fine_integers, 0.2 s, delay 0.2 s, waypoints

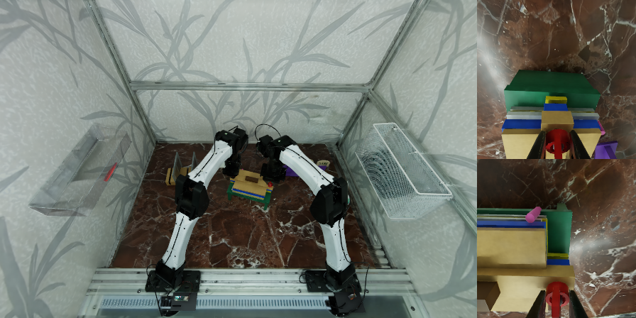R 359 -87 148, 0 0 -100, -27 -96 0, 21. L 409 82 145, 8 -4 -100, 98 -18 8, 21. Camera -115 62 886, 64 -1 -77, 0 -100 1
35937,-8721,14827,-31105,4208,-11,2070,40855,8232,14524,23505,19603,514,2100

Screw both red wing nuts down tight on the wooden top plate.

35880,-8763,14880,-31131,4320,44,0,40847,8156,14699,29521,8628,980,0
